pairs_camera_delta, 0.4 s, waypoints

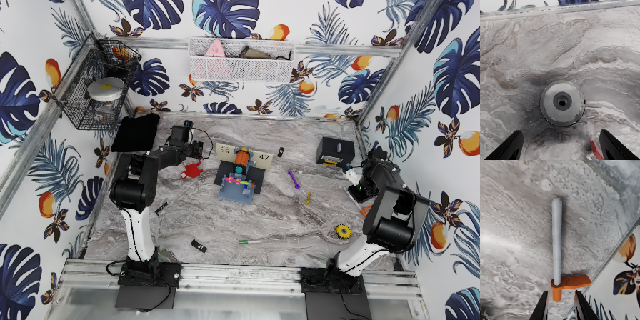R 467 147 968, 20 51 84, 90 -44 5, 25. L -213 -59 1099, 8 -17 98, 99 13 -6, 74. Camera 936, 2 -56 -83

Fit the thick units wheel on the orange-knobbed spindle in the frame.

R: position x=+1 y=+13 z=+37 rotation rx=-1.4 ry=-4.8 rz=+3.4 grip=+1 | L: position x=+0 y=+0 z=+0 rotation rx=+0.0 ry=+0.0 rz=-0.1
